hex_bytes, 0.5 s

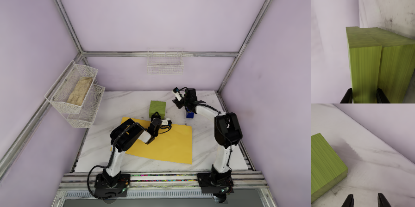R 157 742 642, -48 57 67, 73 -17 66, 32. L 15 815 551, 11 26 96, -4 97 -25, 30. Camera 885, 1 78 63, 100 -1 0

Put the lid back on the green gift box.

7FD804800800800800A8B8088608167FC807821B79
